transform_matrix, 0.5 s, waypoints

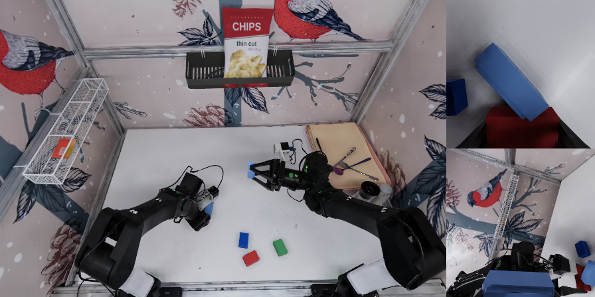R 312 -32 241, 25 97 -1, 21 -7 -98, 63. L 264 155 22, 20 -25 -95, -78 -63 0, 63. Camera -121 61 885, 64 0 -77, -2 -100 -2
right matrix: 0.945 0.211 0.249 0.312 -0.240 -0.067 0.968 -0.032 0.221 -0.975 -0.013 0.241; gripper: 0.063
left matrix: 0.599 -0.775 0.201 0.264 -0.733 -0.631 -0.252 0.155 0.322 0.004 -0.947 0.022; gripper: 0.063

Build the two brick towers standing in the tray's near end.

right matrix: 0.956 0.237 0.171 0.297 -0.174 -0.009 0.985 -0.008 0.235 -0.971 0.032 0.243; gripper: 0.022
left matrix: 0.699 -0.647 0.304 0.292 -0.515 -0.751 -0.413 0.130 0.496 0.132 -0.858 0.092; gripper: 0.023
